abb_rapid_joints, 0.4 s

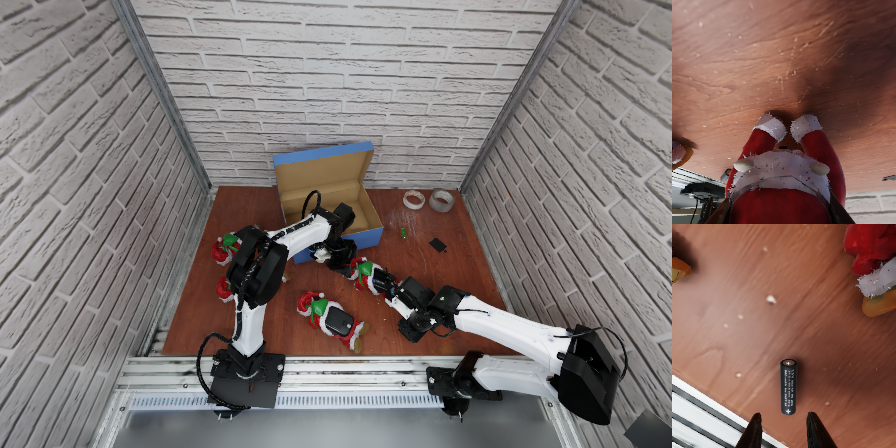R joints 51 69 39 -52 0 6, 128 -149 61, 8 10 -99, 70 -71 -2, 29. L joints -32 111 85 -55 26 -107, 296 32 93, -12 -45 -88, 96 -28 1, 48. Camera -135 83 886, 61 1 -79, 7 -100 4
T_ROB_R: MoveAbsJ [51.2,69.3,39.4,-52.2,-0.4,6.0], vmax, fine, tool0;
T_ROB_R: g_MoveTo 28.9;
T_ROB_L: MoveAbsJ [-31.6,111.2,84.6,-54.7,26.4,-107.3], vmax, fine, tool0;
T_ROB_L: g_MoveTo 48.4;

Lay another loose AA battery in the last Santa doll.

T_ROB_R: MoveAbsJ [52.0,70.1,37.8,-51.6,0.8,7.2], vmax, fine, tool0;
T_ROB_R: g_MoveTo 29.7;
T_ROB_L: g_MoveTo 43.5;
